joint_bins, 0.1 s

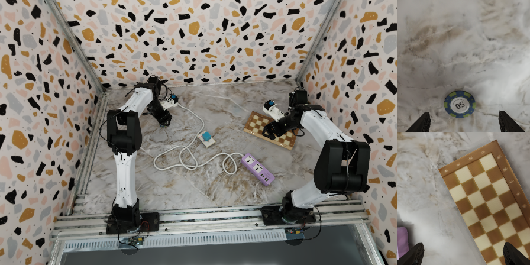R joints -7 88 62 -44 -16 -35, 343 -296 110, 36 23 -90, 53 -85 -1, 88. L joints -10 135 115 -63 7 41, 477 203 40, 10 -14 -98, -77 -64 1, 72. Camera -155 40 879, 54 -1 -84, -5 -100 -2

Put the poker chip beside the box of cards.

128 128 128 128 128 128 235 128 128 129 128 128 128 195
